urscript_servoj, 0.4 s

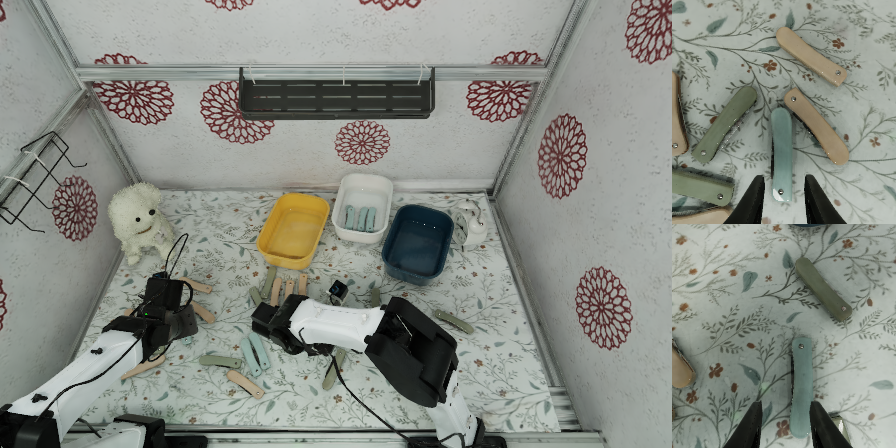R joints 60 116 81 -64 38 101, 258 -48 65, 51 -37 -78, -60 -80 -2, 37. L joints -8 66 31 -26 -16 -22, 266 308 69, 51 17 -84, 31 -95 -1, 28. Camera -130 -62 893, 64 0 -77, 0 -100 0
servoj([1.0548, 2.0242, 1.4095, -1.1211, 0.6583, 1.7627]) # right
rq_move(156) # right
servoj([-0.1463, 1.1536, 0.5432, -0.4607, -0.2797, -0.3792]) # left
rq_move(180) # left

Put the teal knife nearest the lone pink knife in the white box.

servoj([1.0598, 2.0174, 1.4071, -1.1777, 0.6653, 1.7995]) # right
rq_move(154) # right
rq_move(183) # left
